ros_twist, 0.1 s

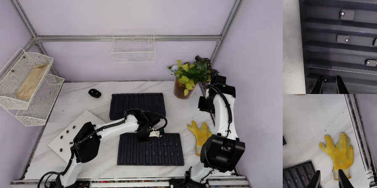R 331 -410 212, 28 -9 -96, -30 -95 0, 27. L 239 -80 54, 6 -8 -100, -100 -4 -5, 17. Camera -121 -55 905, 63 -2 -77, -2 -100 0

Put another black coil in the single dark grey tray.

right_twist: {linear: {x: 0.000, y: 0.000, z: 0.000}, angular: {x: 0.00, y: 0.00, z: 0.00}}
right_gripper: {position: 0.027}
left_twist: {linear: {x: -0.013, y: -0.050, z: -0.026}, angular: {x: 0.04, y: 0.03, z: -0.08}}
left_gripper: {position: 0.002}
